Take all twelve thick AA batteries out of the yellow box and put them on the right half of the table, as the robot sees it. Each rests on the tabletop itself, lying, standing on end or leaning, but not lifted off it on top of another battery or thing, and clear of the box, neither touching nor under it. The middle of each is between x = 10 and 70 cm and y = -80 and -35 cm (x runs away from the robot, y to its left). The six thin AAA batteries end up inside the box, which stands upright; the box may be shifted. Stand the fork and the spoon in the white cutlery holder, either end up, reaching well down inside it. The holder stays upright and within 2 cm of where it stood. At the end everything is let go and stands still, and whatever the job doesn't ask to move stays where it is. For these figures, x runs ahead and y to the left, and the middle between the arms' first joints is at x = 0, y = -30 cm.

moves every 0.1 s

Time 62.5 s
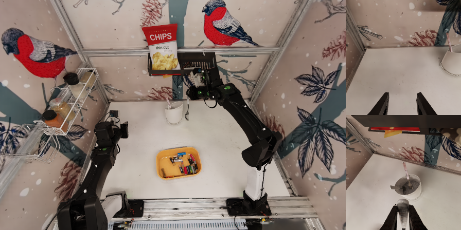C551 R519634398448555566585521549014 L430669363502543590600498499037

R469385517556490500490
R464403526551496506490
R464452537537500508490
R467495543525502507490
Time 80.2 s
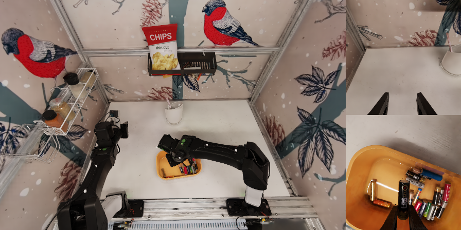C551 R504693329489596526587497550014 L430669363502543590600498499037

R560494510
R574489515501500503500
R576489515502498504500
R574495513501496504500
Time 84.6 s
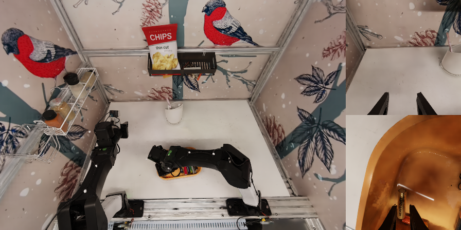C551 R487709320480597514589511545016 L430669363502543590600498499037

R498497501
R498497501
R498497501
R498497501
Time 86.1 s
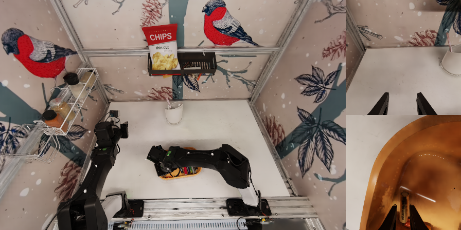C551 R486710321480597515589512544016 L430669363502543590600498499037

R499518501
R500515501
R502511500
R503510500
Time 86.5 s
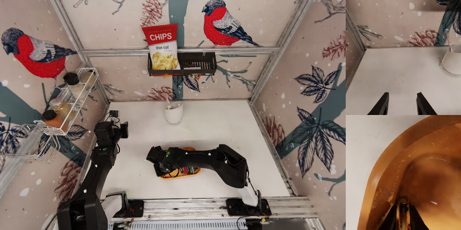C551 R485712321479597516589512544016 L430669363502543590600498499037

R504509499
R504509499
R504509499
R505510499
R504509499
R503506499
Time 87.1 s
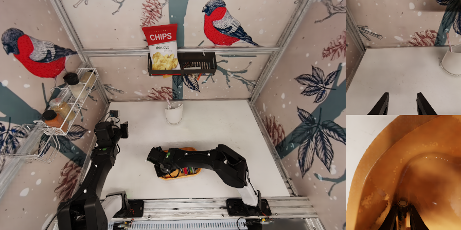C551 R485714321480597516589512544016 L430669363502543590600498499037

R501503500
R501502499
R501502499
R501502499
R501502499
R501502499
R501502499
R501502499
R501502499
R501502499
R501502499499500499492
R501502499499500499492
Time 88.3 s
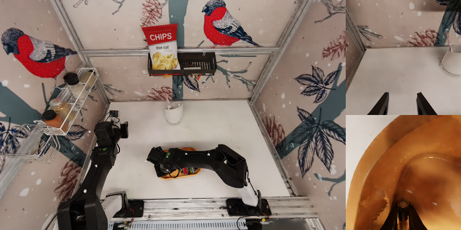C551 R485714321480597516589512543013 L430669363502543590600498499037

R501501499499500499495
hold
R502491498
R504482497500500499505
R503459498
R502436499
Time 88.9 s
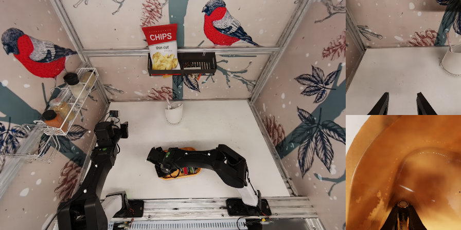C551 R487714320482597514590510543013 L430669363502543590600498499037

R498425501
R497423502502500504500
R501440500502500504500
R504456498502500503500
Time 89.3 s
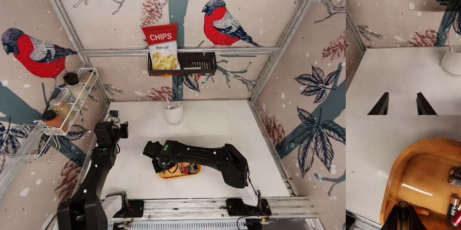C551 R485700321484598513590509543013 L430669363502543590600498499037

R504467499502500504500
R500469500503500505500
R497468502504500506500
R496468502504500507500
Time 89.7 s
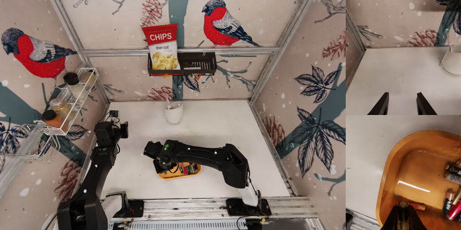C551 R487699320487598512590507543013 L430669363502543590600498499037

R495470503504500507500
R495476503504500506500
R496486502503500503500
R499498501
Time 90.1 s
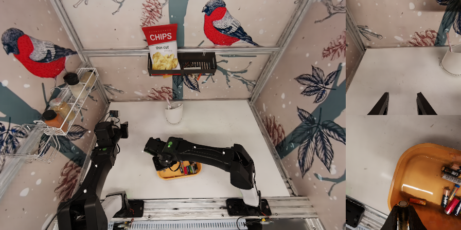C551 R486691320480597515589512543013 L430669363502543590600498499037

R500504500
R501505500
R501505501
R501505501
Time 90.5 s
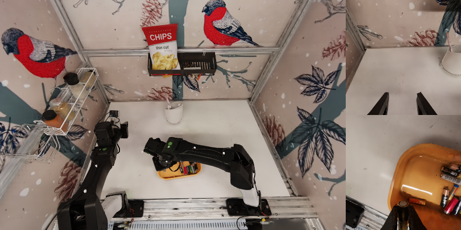C551 R486691320480597516589511544013 L430669363502543590600498499037

R500505500
R500505500
R500505500
R500505500
R500505500
R510504500499501499500
R520504501499502499500
R546502502500504498500
R565492503501506499500
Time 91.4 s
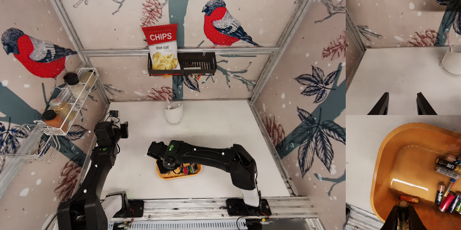C551 R492696318487598513590506543013 L430669363502543590600498499037

R578481508503508501500
R580477511505509502500
R582484510505508501500
R584491507504506499500
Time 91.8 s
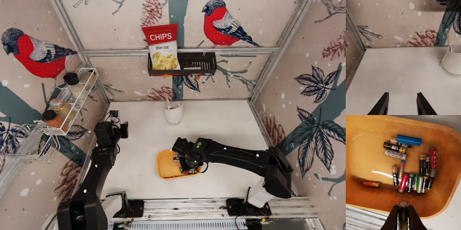C551 R519692320490598516594504533013 L430669363502543590600498499037

R585496506504506497500
R586497505504505497500
R573515503503503496500
R560533501502501496500
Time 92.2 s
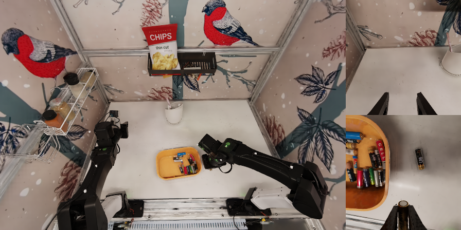C551 R549693321495598520597500522013 L430669363502543590600498499037

R534552500501498497500
R513560502502497500500
R498547507504497504500
R492534511505498505500
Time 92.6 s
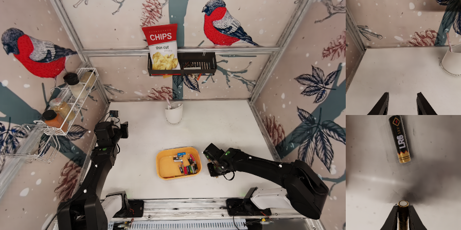C551 R557711318501599516597495524013 L430669363502543590600498499037

R490519513506499506500
R492512511505499505500
R496507507504499504514
R499507503502499502513
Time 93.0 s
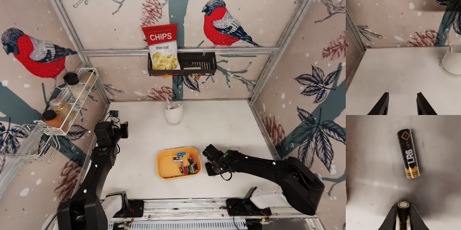C551 R554714322497598521597498524016 L430669363502543590600498499037

R502506500500500501509
R501506498
R501506498
R501506498
R501498498
R501490498
R501468498
R500445499
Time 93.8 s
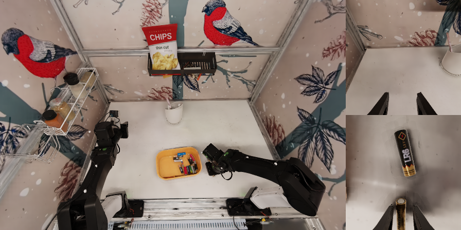C551 R554711322498598521597497524025 L430669363502543590600498499037

R492427500501499503491
R489424496499498501491
R472448490497496498494
R455471488497494496500
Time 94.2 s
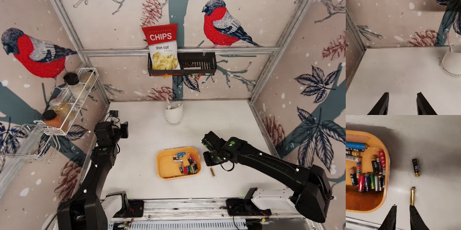C551 R544688325491596526596501528016 L430669363502543590600498499037

R441493489497494495500
R436500495499495497500
R433499501503496500500
R430498505505496502500
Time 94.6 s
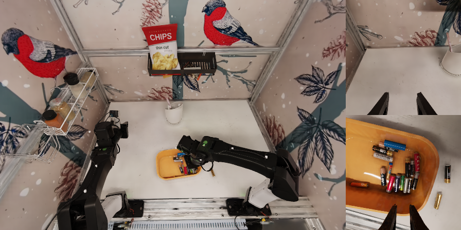C551 R525688323494597523593497537016 L430669363502543590600498499037

R444513505505498502500
R458528506504499502500
R481541505
R491547505502501502500
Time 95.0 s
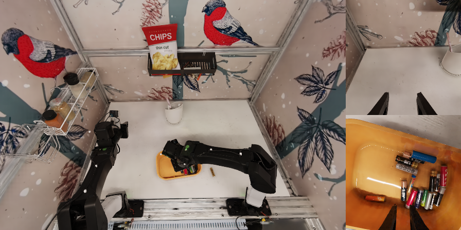C551 R510698324494597525591495541016 L430669363502543590600498499037

R496540503502501502500
R495530504502501503500
R493514505502501504500
R494505504502501504500
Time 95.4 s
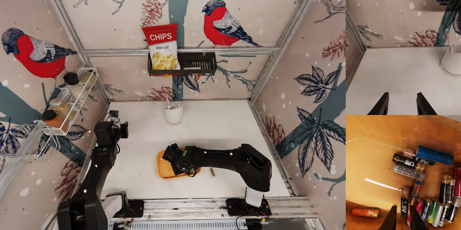C551 R510707324493596526591496541016 L430669363502543590600498499037

R497502503502501503500
R500502501
R502503501
R502502500
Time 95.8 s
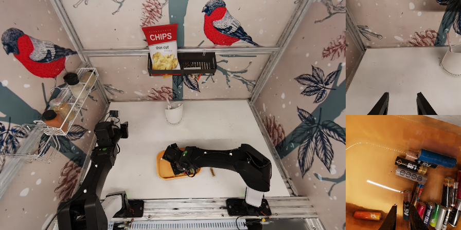C551 R509708324492596527591497540016 L430669363502543590600498499037

R502501500
hold
hold
R500498501
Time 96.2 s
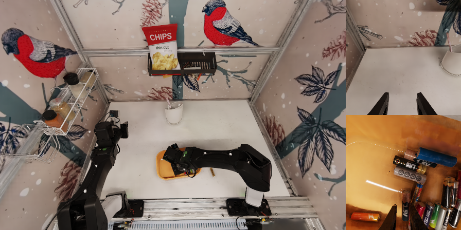C551 R509708324492596527592496540016 L430669363502543590600498499037

R500498500
R500498500
R500498500
R500504502
R499511504502499501500
R499515506
R498517507
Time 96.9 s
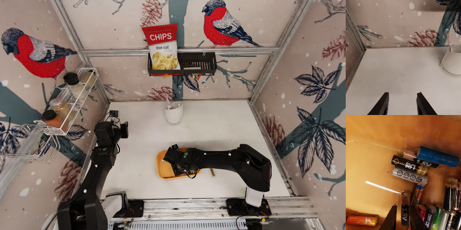C551 R510710324491596528592497540016 L430669363502543590600498499037

R496515507
R497515505
R499515503
R501515501498499498500
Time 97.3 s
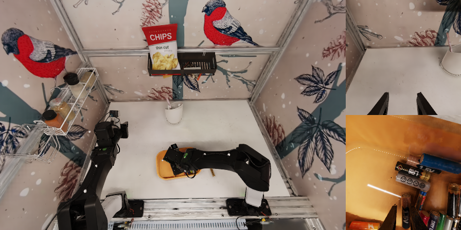C551 R508711326488594531592498540016 L430669363502543590600498499037

R502515500497499497500
R503515499497499497500
R503515499497499497500
R503515499497499497500
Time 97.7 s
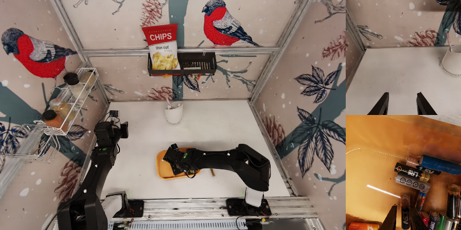C551 R508711326489594531592498539016 L430669363502543590600498499037

R502514498497498497500
R501510497497498498500
R500503499
R500503499
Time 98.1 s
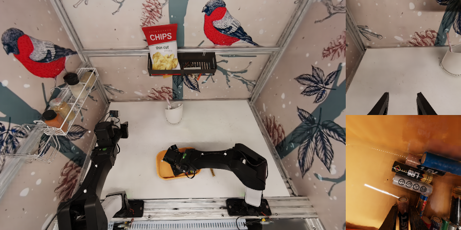C551 R508714326491595530591496540016 L430669363502543590600498499037

R500503498
R500503498
R500503498
R500503498
R500503499
R500502499
R500503498
R500503498
R500502498498500500492
R500502498498500500492
R501502499499500500495
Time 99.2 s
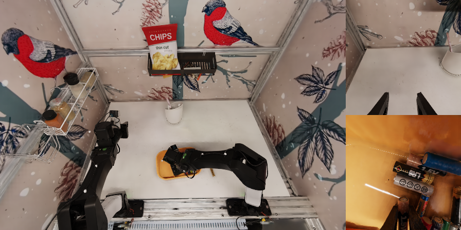C551 R508714326490595529591497541014 L430669363502543590600498499037

R501502499499500500495
R502492497499500500495
R503483494499500500504
R503459495
R501436496
R499426499
R498426501502500503500
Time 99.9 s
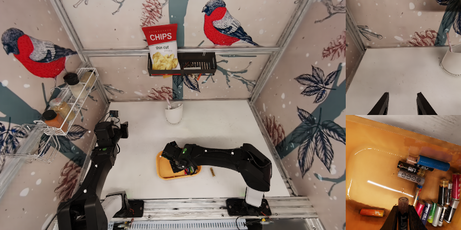C551 R507701326490596528591497541014 L430669363502543590600498499037

R504450498
R507472496
R508484496
R504484498
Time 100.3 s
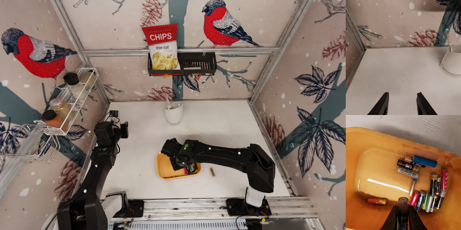C551 R508695325493596526591496541014 L430669363502543590600498499037

R500483500502500502500
R499483501503500503500
R498483502503500504500
R497485503503500504500
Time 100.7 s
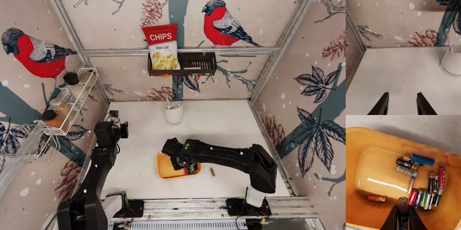C551 R509693325492596526591496541014 L430669363502543590600498499037

R498490503502500502500
R498497502
hold
R502503501
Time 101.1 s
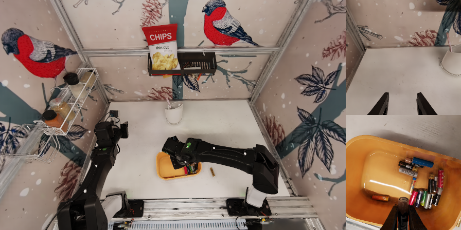C551 R508691325490596528591498541014 L430669363502543590600498499037

R501503501
R501503501
R501503500
R501503500
R500503500
R500503499
R500503499
R500503500
R508503505
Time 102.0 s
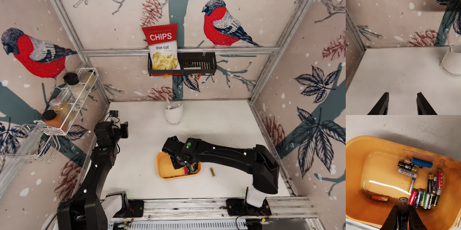C551 R509691326490595528591497541014 L430669363502543590600498499037

R515503510
R534503521
R550501533
R560494541500499504500
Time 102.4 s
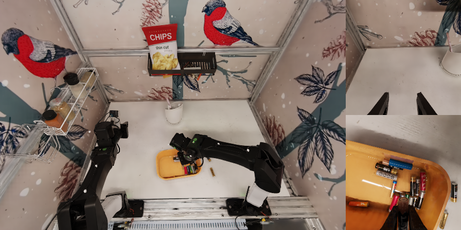C551 R521694333496596527592493538014 L430669363502543590600498499037

R559490543501497506500
R557494542501495506500
R555501541501493505500
R545519534500492504500
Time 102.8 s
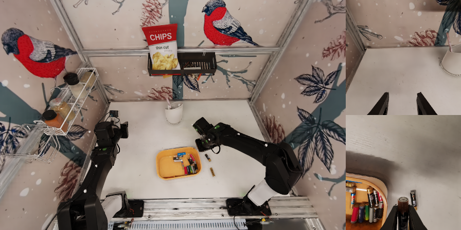C551 R544694349495596527594495534014 L430669363502543590600498499037

R535532528501491505500
R516545517502491505500
R503554511502492505500
R492546508502494505500
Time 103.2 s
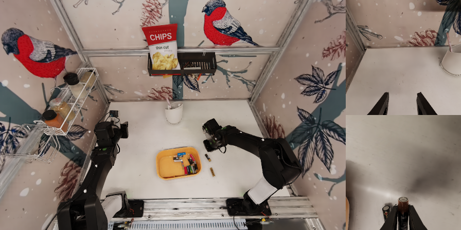C551 R554708352495597524592495538014 L430669363502543590600498499037

R489532508503496506500
R488516510505497507500
R490510508505498506500
R492508505503498505514
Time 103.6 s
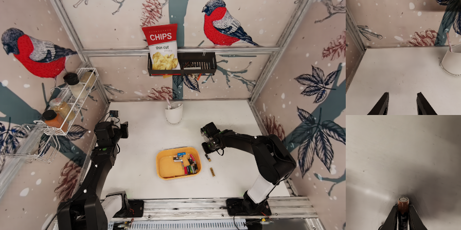C551 R553714355493596528592496540015 L430669363502543590600498499037

R494507501501499504513
R495506499499499503509
R496506496498499503500
R496506496498499503500
R496507496498499503500
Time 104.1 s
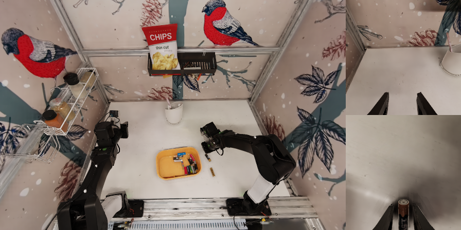C551 R552714356492595529592496540025 L430669363502543590600498499037

R497497496498499503500
R498487495498499502500
R499461495
R498436495
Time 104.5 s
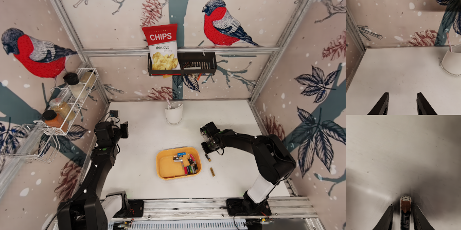C551 R552712355491596526591498541025 L430669363502543590600498499037

R483422485496504500493
R469424470493507499493
R456454445485512496495
R453481428480517492500
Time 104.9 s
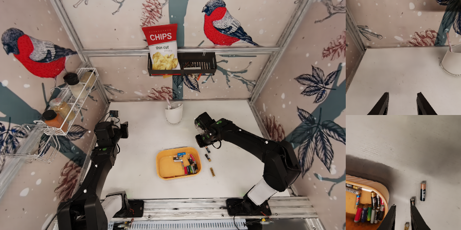C551 R540691352488596526592501540019 L430669363502543590600498499037

R455497425478522489500
R456502429478526487500
R462509438482526488500
R467515444486525489500
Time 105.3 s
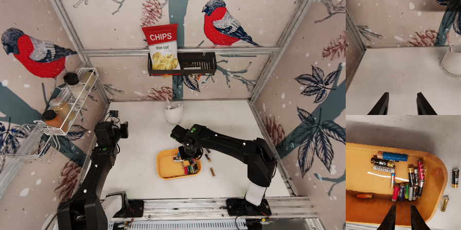C551 R519693328501600506597498526018 L430669363502543590600498499037

R484531456490520491500
R494542469494515494500
R501539482497511497500
R501532490499507499500
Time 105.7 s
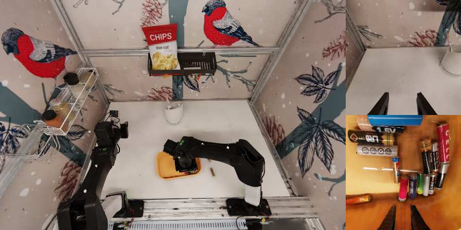C551 R517704318509600498598491515018 L430669363502543590600498499037

R497516497501505501500
R496506499501503502500
R497501498
R500500497
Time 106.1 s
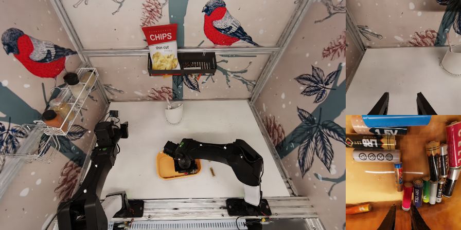C551 R516708318507600499599494512018 L430669363502543590600498499037

R502499496
R503499495
R503499495
R503499496
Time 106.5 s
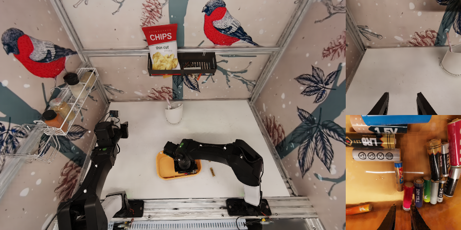C551 R516708317507600498599493511018 L430669363502543590600498499037

R503498497
R502498499
R501498499
R501498500
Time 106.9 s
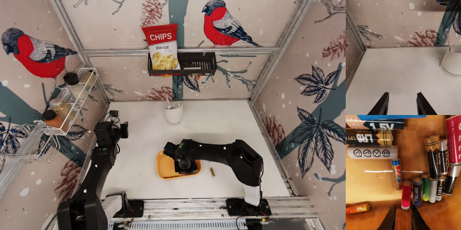C551 R516708317508600498599492511018 L430669363502543590600498499037

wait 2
R499498501
R499498501
R499498501
R499498501
R499498501
R499498501
R499505500501501501500
R500511500503502501500
R500516500502502501500
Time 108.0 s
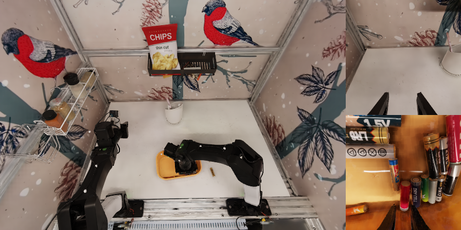C551 R517710316509600497599492510018 L430669363502543590600498499037

R499516501
R496512503503501501500
R497512503
R498510502
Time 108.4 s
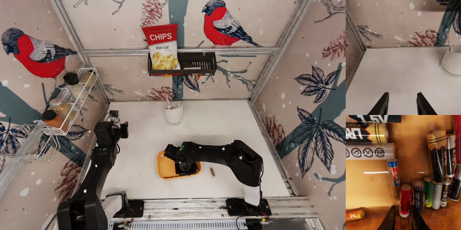C551 R517712316507600498599493510018 L430669363502543590600498499037

R500509502
R500509502
R501509501
R501508501
R501508501
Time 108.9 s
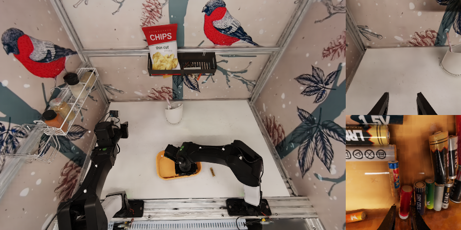C551 R516712316506600499599494509018 L430669363502543590600498499037

R501508501
R502507500
R502506500
R502503499
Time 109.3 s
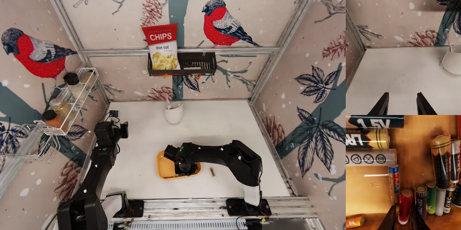C551 R516714317507600501599493509018 L430669363502543590600498499037

R502502499
R502502499
R502502499
R502502499
R502502499
R502502499
R501502499
R501502499
R501502499
R501502499499500500490
R501501499499500500490
R503501499499500499495
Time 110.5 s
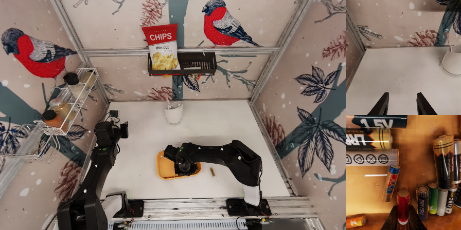C551 R516714317506600501599494509013 L430669363502543590600498499037

R503501499
R503491499
R502481499
R502458499499500499504
